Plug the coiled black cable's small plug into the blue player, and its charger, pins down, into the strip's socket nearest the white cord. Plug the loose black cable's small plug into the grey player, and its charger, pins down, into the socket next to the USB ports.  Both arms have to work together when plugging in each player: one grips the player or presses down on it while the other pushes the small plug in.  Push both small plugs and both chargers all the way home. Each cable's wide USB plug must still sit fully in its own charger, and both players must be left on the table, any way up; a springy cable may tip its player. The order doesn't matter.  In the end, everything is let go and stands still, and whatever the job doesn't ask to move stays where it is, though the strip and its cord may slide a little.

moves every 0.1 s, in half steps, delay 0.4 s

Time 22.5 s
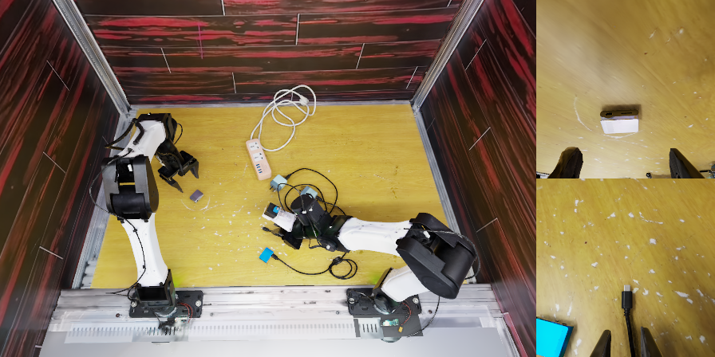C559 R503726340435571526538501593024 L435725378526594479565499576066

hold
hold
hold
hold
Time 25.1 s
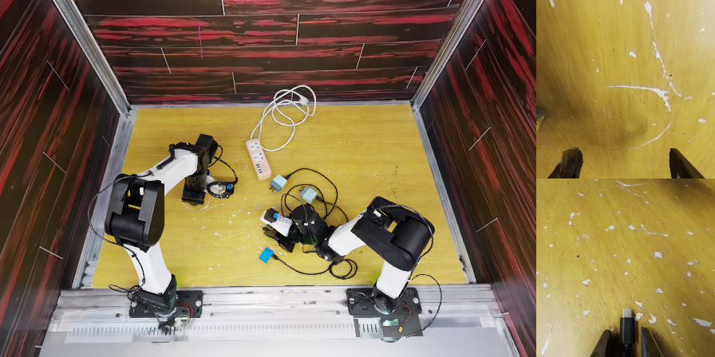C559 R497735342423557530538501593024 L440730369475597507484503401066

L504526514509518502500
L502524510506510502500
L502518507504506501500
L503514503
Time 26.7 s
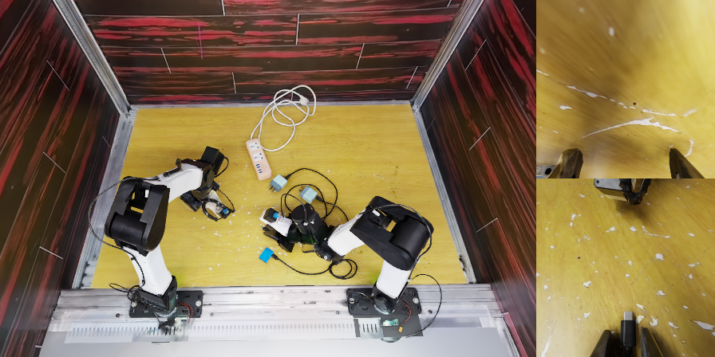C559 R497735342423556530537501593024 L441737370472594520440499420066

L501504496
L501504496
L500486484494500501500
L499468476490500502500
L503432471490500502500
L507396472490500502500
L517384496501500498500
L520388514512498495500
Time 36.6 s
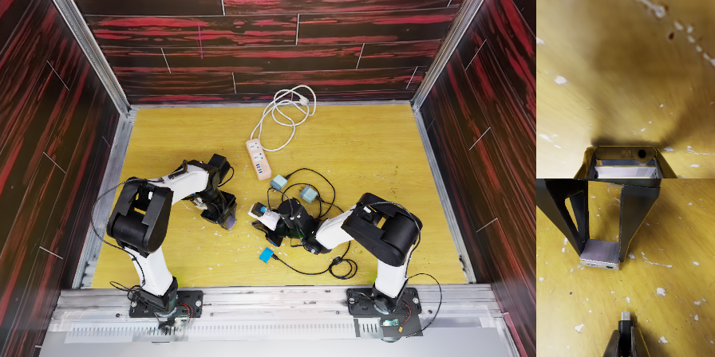C559 R488733346423556531538501593010 L469737349529594481547504588040

L519508502510498500490
L519508502509500502490
L514512501507502504490
L508516499505502507490
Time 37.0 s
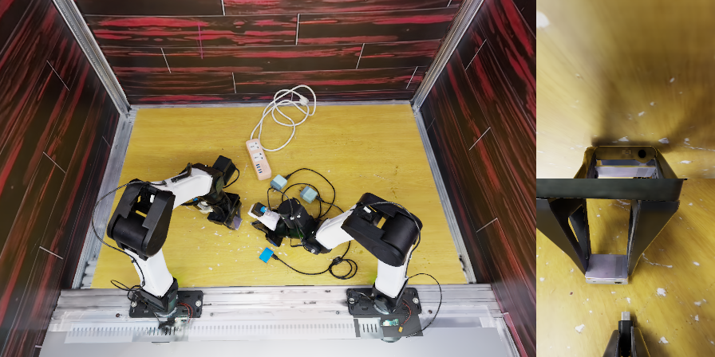C559 R488733346423556531538501593010 L473737349532593484537503593040

L504520495504502508490
L501522493504502511490
L501522493502502510490
L501522493502502510490
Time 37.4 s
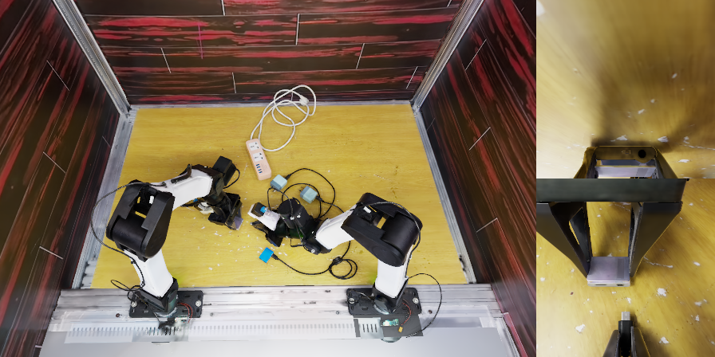C559 R488733346423556530537501593010 L474737349532593485536502593040

L501522493502502510490
L501522493502502510490
L501522493502504510490
L501522493502502510490
L501522493502502510490
L501522493502502510490
L501522493502504510490
L501522493502504510490
L501522493502502510490
L501522493502502510490
L501522493502502510490
R480500502 L492524491502502510490
R462500505 L482524490501500511490
R464500506 L482524490503500513490
R481502508 L482524490500500513490
R496504507500506497491 L482524490501502514490
R498502509501506498491 L482524490501502514490
R495500509 L482524490500502516490
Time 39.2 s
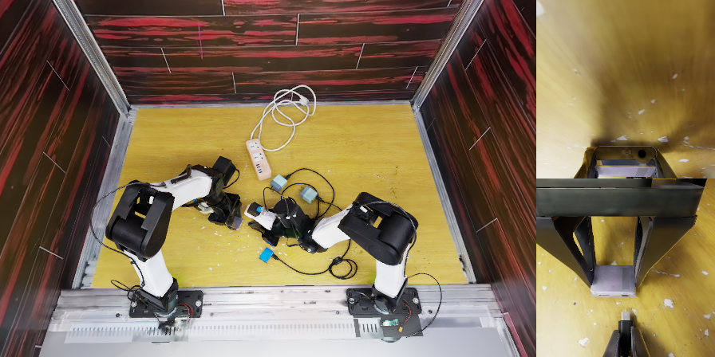C559 R484733346422556529536501593010 L474737349533593485536502593040

R492498509 L482524490500500516490
R488496511 L487524487500502513490
R484494510 L490524484498502512490
R481494508 L494524482497502510490
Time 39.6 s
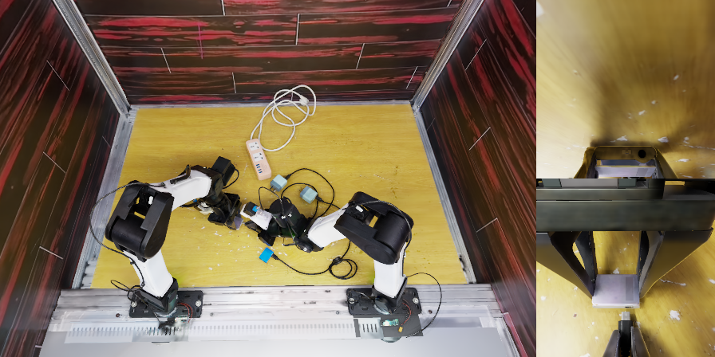C559 R483734346423557529537502593010 L474737349534593486535502594040

R480494509 L501522480496504507490
R476494511 L504520480496504505490
R476494511 L505520478495504503490
R484494507 L505520478496504505490
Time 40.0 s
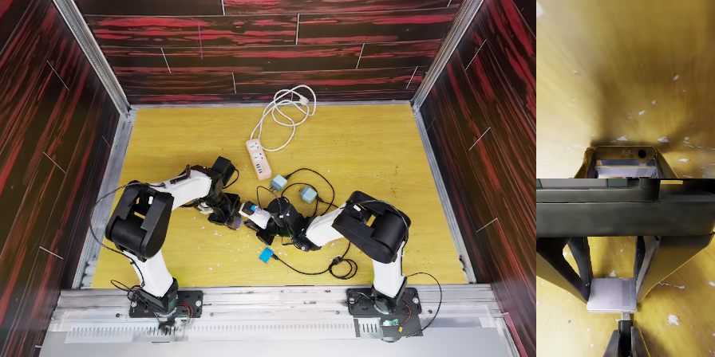C559 R482734347424558530537502593010 L474737349534593486535502594040

R484494507 L505520478496504505490
R488494505 L501518483498502506490
R491494505 L497518487499502507490
R495494503 L498512493501500508490
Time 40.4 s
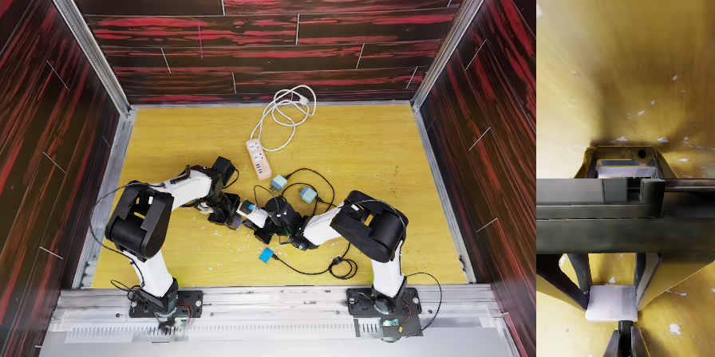C559 R480734348424558530537502593010 L474737349534593486536501593040

R496494502 L497508497504500508490
R496494502 L497508497504500508490
R496494502 L497508497502500507490
R496494502 L498508496502500507490
R496494502 L498508496502500507490
R496494502 L498508496502500507490
R496494502 L498508496502500507490
R496494502 L498508496502500507490
R496494502 L497508497502500507490
R496494502 L497508497502500507490
R496494502 L498508496502500507490
R496494502 L498508496502500507490
R496494502 L497508497502500507490
R496494502 L497508497502500507490
R497494500502500501514 L498506499
R499496502 L500506500502500504490
R501496498500500500512 L496502499500500503514
R507496501498500499500 L491498498499500502514
R514492499497502495500 L476490498496500505522
R521490496495502491500 L463480504496502505510
R550484502491504477508 L440454523502506507511
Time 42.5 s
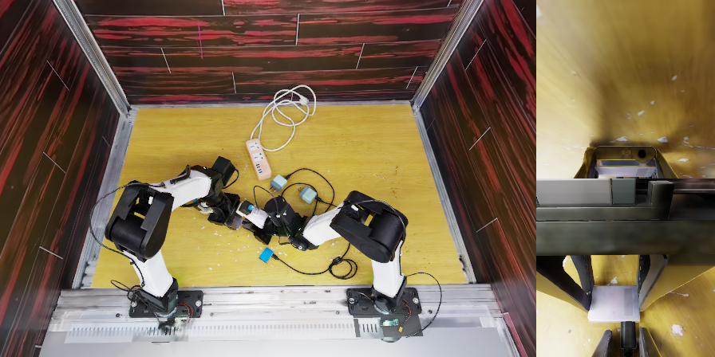C559 R480734347424558530537501593022 L474737349534593486536501593040

R575480510488508467508 L425428542509510508506
R618478529484512450513 L452422572530538504500
R654482546482514436509 L486428589547566502500
R676488551476512429513 L514444594556590504500
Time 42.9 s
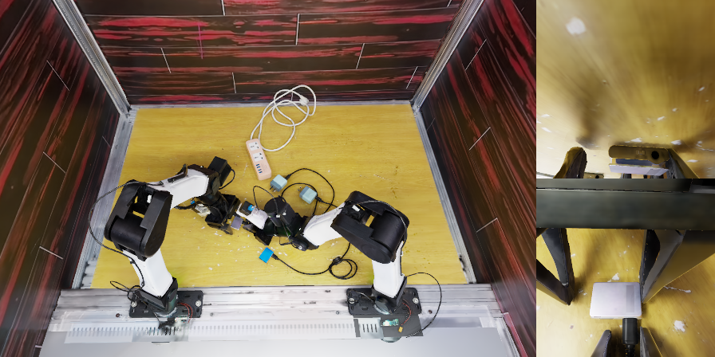C559 R481734346425560528537502593024 L471736347536591480535506593062

R683492541470506426509 L528456592559602507500
R680494533462500430513 L532460591558608508495
R675492527458498435509 L532458593559610510495
R653492522461494447510 L531454601560610513494
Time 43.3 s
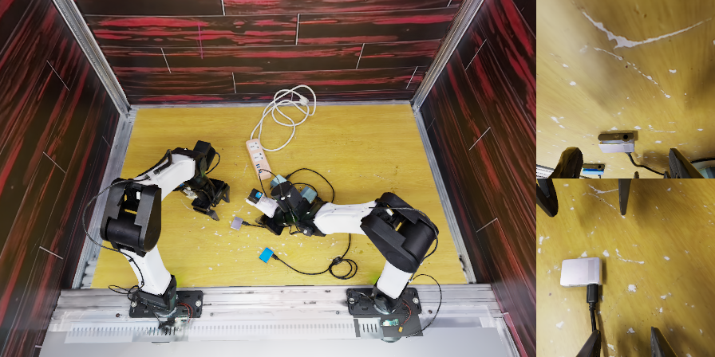C559 R494728354439574530545500589040 L463728358533593486548497588066

R632504515460492454506 L531452601561610514500
R598512500468490466505 L534450600560612515500
R569508497475490477500 L535450599559612517500
R544506484483490486500 L539448601556612520500
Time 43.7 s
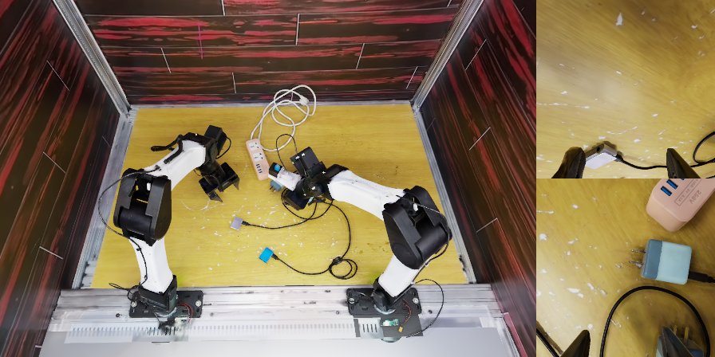C559 R516721369463589526551497586056 L469725371527596492583480552062

R529504480488492490500 L539446601558612521500
R523506478488494493500 L538446593553602520494
R522506479489496494500 L537448582550590518494
R520506482491496495500 L531450564540568515500
